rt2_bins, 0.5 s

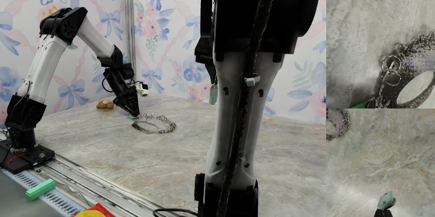R 256 -155 232, 37 30 -88, 33 -93 -17, 2. L 400 244 27, 5 -62 -78, -16 -78 61, 13. Camera -304 -423 361, 76 57 -31, 60 -80 -1

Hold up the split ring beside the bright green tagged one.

0 128 128 128 128 128 128 255 128 127 126 128 128 129 238
